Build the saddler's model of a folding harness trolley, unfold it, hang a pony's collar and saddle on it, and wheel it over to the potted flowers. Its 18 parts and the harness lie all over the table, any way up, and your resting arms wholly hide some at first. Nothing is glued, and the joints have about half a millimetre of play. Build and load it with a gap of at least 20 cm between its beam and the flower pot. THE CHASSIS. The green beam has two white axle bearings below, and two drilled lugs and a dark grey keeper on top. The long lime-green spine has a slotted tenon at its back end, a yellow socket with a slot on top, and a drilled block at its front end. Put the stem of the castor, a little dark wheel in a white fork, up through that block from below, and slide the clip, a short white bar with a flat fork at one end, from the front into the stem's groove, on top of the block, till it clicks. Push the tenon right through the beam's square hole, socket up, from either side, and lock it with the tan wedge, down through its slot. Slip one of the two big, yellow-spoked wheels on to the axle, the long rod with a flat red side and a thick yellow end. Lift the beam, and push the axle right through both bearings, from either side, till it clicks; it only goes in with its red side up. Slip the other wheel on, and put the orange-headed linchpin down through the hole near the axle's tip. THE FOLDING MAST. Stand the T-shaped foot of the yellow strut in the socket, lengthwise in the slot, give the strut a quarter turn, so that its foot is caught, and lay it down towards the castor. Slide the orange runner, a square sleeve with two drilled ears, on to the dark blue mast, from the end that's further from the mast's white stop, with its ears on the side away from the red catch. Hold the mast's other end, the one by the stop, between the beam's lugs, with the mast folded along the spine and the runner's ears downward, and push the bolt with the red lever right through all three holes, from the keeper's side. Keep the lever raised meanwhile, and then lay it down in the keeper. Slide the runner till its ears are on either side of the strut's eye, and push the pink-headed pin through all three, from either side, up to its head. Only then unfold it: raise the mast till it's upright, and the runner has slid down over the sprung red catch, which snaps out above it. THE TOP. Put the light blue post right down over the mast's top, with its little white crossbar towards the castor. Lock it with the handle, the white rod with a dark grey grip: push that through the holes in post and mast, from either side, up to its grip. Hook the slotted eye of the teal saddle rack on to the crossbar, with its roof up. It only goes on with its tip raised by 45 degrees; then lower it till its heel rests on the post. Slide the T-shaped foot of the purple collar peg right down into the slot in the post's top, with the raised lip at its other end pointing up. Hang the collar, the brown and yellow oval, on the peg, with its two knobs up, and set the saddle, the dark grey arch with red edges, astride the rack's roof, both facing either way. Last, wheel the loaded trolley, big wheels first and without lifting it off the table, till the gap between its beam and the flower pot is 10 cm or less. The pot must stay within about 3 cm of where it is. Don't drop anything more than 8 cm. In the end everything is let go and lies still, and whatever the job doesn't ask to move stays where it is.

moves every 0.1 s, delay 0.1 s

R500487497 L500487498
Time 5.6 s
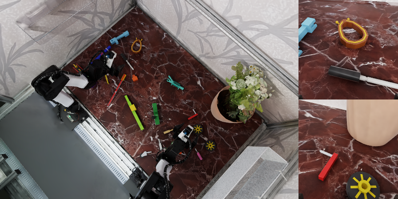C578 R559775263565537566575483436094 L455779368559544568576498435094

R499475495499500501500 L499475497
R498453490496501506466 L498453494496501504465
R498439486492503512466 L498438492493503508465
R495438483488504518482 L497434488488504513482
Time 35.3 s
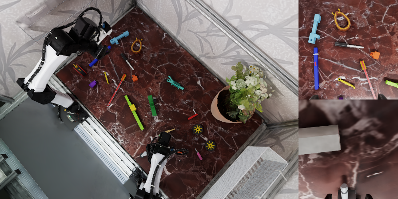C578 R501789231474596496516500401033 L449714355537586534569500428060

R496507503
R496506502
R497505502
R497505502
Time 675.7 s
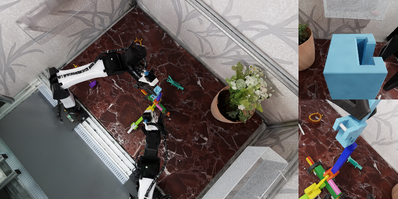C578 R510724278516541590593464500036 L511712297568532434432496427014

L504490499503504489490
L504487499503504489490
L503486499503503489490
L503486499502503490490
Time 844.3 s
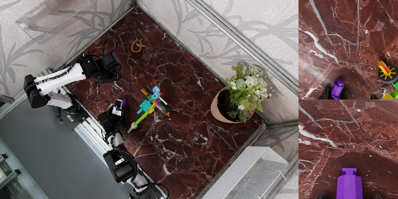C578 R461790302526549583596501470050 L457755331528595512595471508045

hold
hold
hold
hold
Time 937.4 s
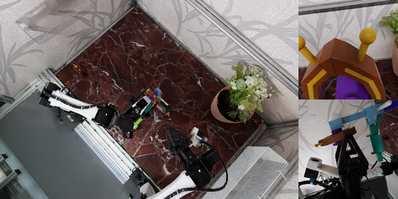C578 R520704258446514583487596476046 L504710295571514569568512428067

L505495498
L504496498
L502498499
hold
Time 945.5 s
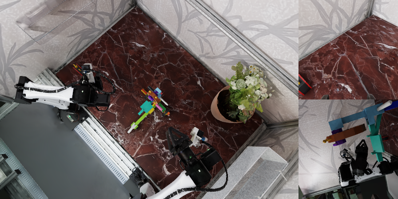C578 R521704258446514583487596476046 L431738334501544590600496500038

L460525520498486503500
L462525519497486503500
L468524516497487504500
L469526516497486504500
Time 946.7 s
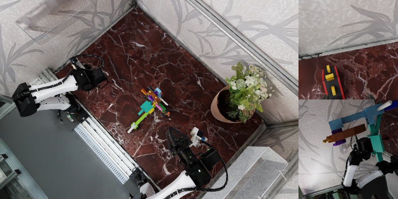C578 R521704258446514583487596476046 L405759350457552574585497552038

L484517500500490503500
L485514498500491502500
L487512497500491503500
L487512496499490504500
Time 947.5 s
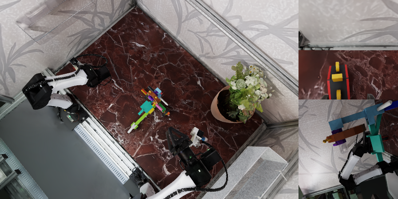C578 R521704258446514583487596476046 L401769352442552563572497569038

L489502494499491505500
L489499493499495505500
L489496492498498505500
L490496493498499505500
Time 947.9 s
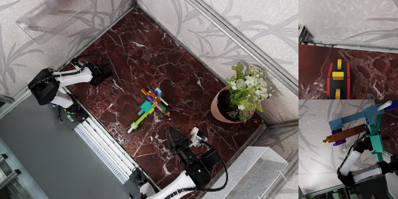C578 R521704258446514583487596476046 L401771352437552558566496575038

L491496494497500506500
L491496494497500506500
L492496495497501506500
L494497496498501504500
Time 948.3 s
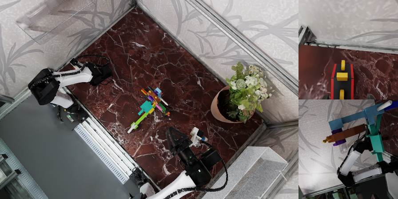C578 R521704258446514583487596476046 L399770351436552557565497576038

L496498498499501503500
L497499499
L498499500
hold
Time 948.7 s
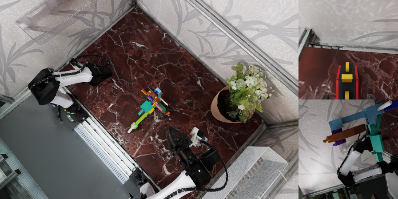C578 R521704258446514583487596476046 L398770351435551556565500576038

hold
hold
hold
hold
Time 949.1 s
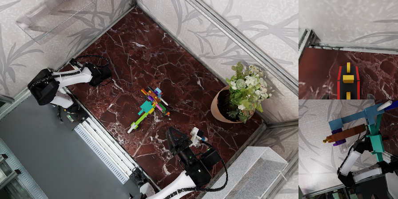C578 R521704258446514583487596476046 L398770350435551556565501576038

hold
L498502502
L496504503
L495505505
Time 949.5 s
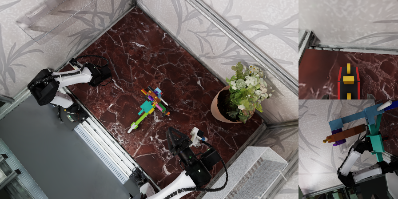C578 R521704258446514583487596476046 L397770350434550556566502575038

L497505506
L499504507
L499504508
L498504508
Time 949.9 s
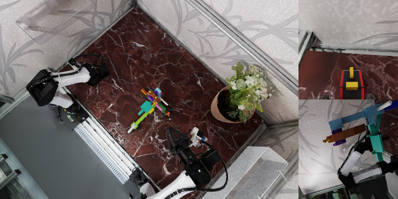C578 R521704258446514583487596476046 L395771351434550556566502575038

L498505508
L499505507
L499505508
L499504508
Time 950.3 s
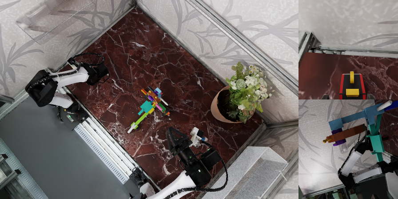C578 R521704258446514583487596476046 L394772353434550556566503575038

L498504508502500498500
L499503508502500498500
L499504508502500498500
L501502507502501498500
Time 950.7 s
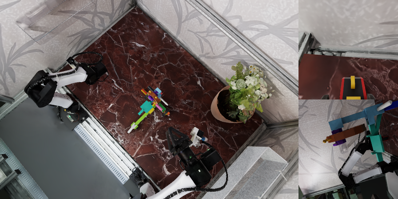C578 R521704258446514583487596476046 L392774354434551555565503576038

L502501506503501498500
L503500505503501498500
L503500504
L503500504
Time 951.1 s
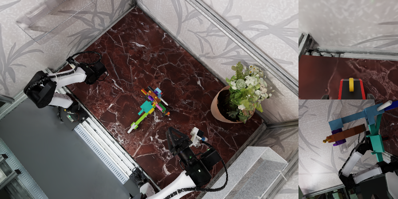C578 R521704258446514583487596476046 L392774355435550556566502575038

L503500503
L502500503
L501500502
hold
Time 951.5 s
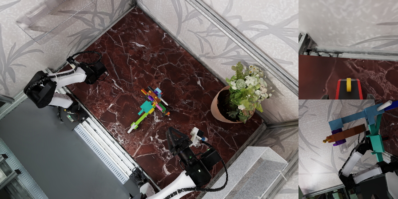C578 R521704258446514583487596476046 L392774355435550557566500575038

hold
L500500500500499500461
L500500500500499500461
L500500500500499500484
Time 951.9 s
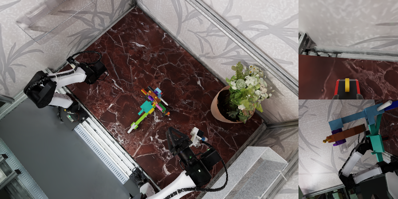C578 R521704258446514583487596476046 L392774356435550557566500575015

L500500500499500500487
L500500500499500500487
L500500500499500500487
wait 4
L503491501
L505481503
L511471507500507500490
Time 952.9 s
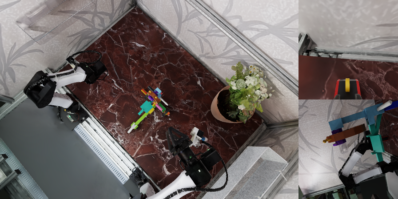C578 R521704258446514583487596476046 L393773356435550557566500575013

L516465508500513500490
L522462509499519500490
L529460511499524501490
L536463512498527502490
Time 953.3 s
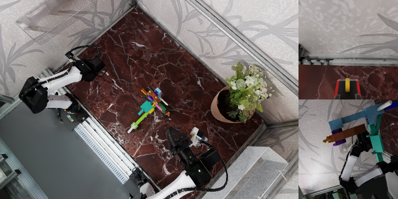C578 R521704258446514583487596476046 L397762359442550564573497568013

L540465512498528501490
L543467511499529501490
L545467510500529499490
L547468506500529499490
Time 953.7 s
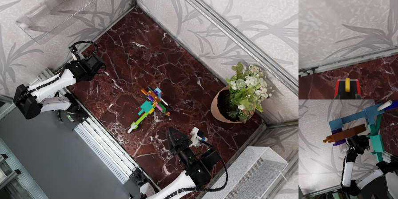C578 R521704258446514583487596476046 L406751362459550576588501547013

L549467505501529498490
L550467502501530497490
L549467499502530496490
L549466496502530495490
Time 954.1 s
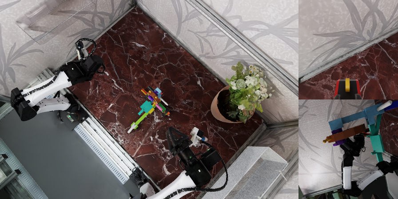C578 R521704258446514583487596476046 L418743362479551584598504522013

L550465494503530495490
L550464491503530494490
L550464488503531494490
L549464485503531493490
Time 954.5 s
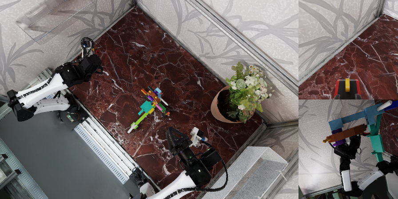C578 R521704258446514583487596476046 L429735360502552585600505495013

L549463483503531493490
L548463480503531493490
L548463477503531492490
L546464474503531492490
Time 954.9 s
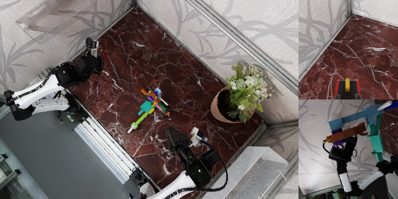C578 R521704258446514583487596476046 L440728355525553581595505468013

L545464472503532492490
L544463470503532492490
L543463468503532492490
L542464465503532493490
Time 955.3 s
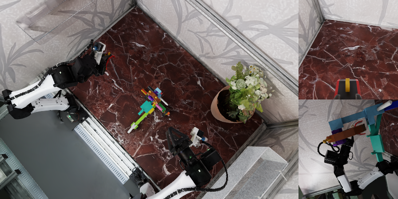C578 R521704258446514583487596476046 L451722348546553571583503444013

L540466463503532493490
L539469461502532494490
L538470460502533494490
L538470458502533494490
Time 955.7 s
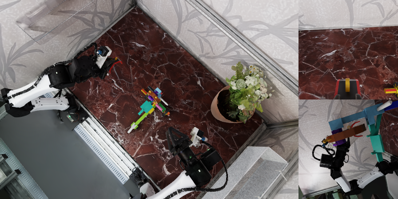C578 R521704258446514583487596476046 L460715339564552556565503424013

L537469457502533494490
L535469455502533493490
L533469455502533493490
L531471454502533493490
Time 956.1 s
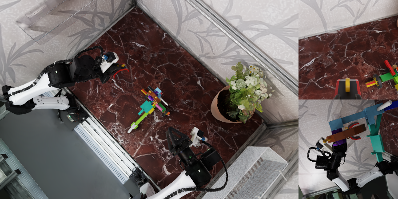C578 R521704258446514583487596476046 L468710329576553537542503409013

L530471453502533493490
L529471452502533492490
L527471452502533492490
L526472452502534492490
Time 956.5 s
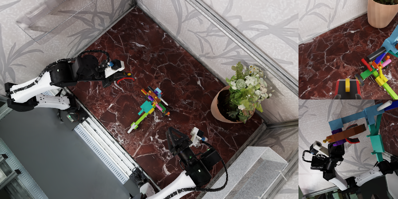C578 R521704258446514583487596476046 L475706318583554515516503401013

L524472452502534492490
L522474451501534492490
L521475451501534492490
L519477452501534492490
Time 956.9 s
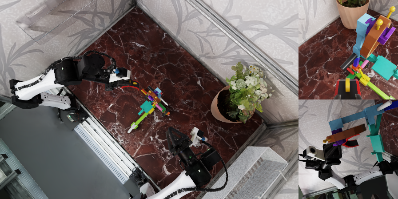C578 R521704258446514583487596476046 L482703307584554493489503401013

L518478453501534492490
L515481454501534492490
L514483455500534493490
L512486458500534493490
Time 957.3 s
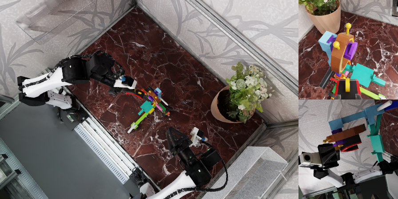C578 R521704258446514583487596476046 L488701297579554471463504407013

L511489460500535493490
L509493464499532493490
L507496466499530493490
L506502471498523492490
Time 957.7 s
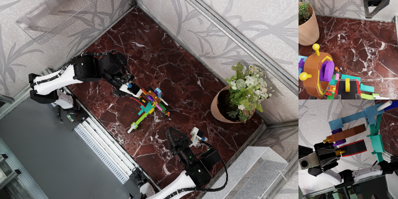C578 R521704258446514583487596476046 L492702290568556452440504420013

L507506474498517492490
L507510481497512492490
L509508486497509491490
L508502491497507489490
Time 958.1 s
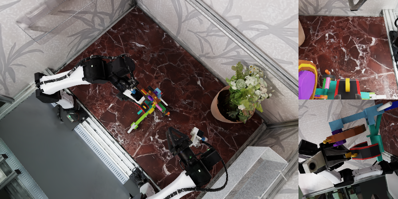C578 R521704258446514583487596476046 L493709285560557444431501427013

L506494492498506489490
L505488491498506487490
L504484490498506486490
L503487490498506487490
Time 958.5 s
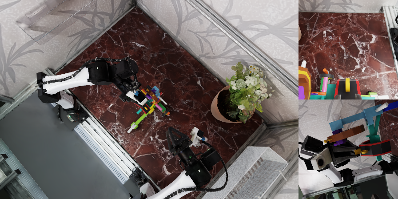C578 R521704258446514583487596476046 L495715285559558444431500428013

L504487490498506488490
L504487491498506488490
L504487491498506488490
L503486491498506488490
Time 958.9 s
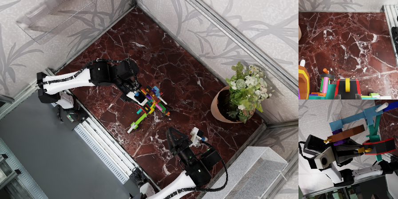C578 R521704258446514583487596476046 L495718285559558444431501428013

L502482491498506488490
L501481491498506489490
L500481491498506490490
L500481491497506490490
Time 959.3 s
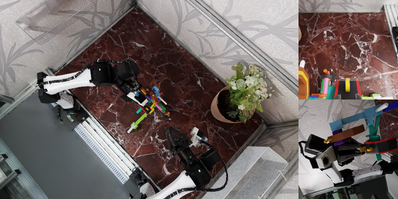C578 R521704258446514583487596476046 L496718285560557443430502428013

L500481491497505490490
L501482492498505490490
L501486494498504492490
L502492496499503495490
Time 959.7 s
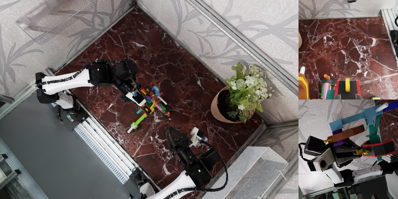C578 R521704258446514583487596476046 L495715284561553441428505431013

L502498498
L501502499
L501503500
L501503500
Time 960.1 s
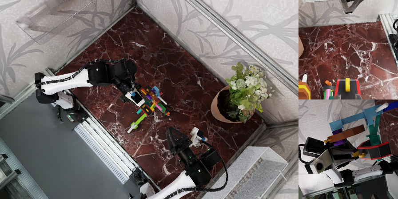C578 R521704258446514583487596476046 L496713283562549439427508432013

L500503501
L500503501
L500503501
L501503500
L500503500
L500503501
L500505504499499500490
L499507506498500498490
L499507508497500497490
L499501510497500494490
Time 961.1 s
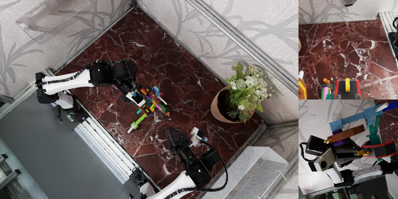C578 R521704258446514583487596476046 L496717284561550439427505432013

L500494507497500492490
L500496506498500493490
L501499504499500495490
L501499502499500496490
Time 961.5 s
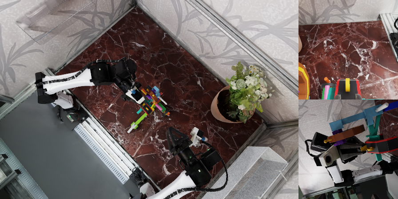C578 R521704258446514583487596476046 L496720286562547437427505431013

L501497501500500496490
L500498501500500497490
L499499501
L499501501
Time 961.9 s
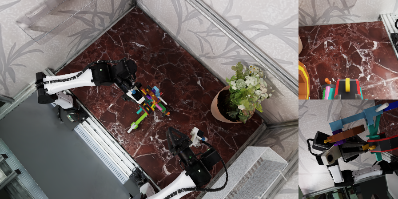C578 R521704258446514583487596476046 L496720286563546437427506432013

hold
hold
L499501502
L499501502
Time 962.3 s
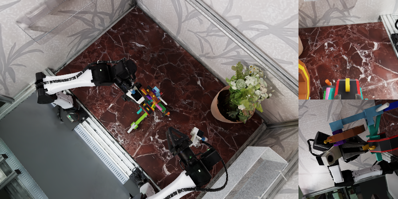C578 R521704258446514583487596476046 L496720286563545437427507432013

L499501502
L500500502
L500500502
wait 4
L500500500500499500514
L500500500500499500513
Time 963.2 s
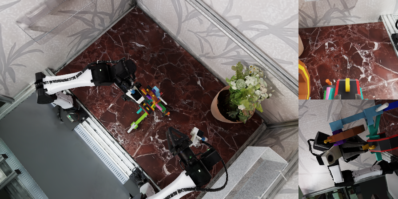C578 R521704258446514583487596476046 L496720286564545437427508432014

L500501501500500500511
L500498500
L500498500
L500498499
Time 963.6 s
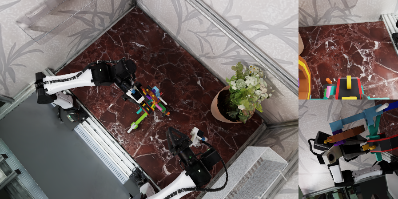C578 R521704258446514583487596476046 L496721287564545437428507431025

L500498499
L500498499
L497496502
L493494504
L490491507
L487488507
L482483506
L479479506501503498500
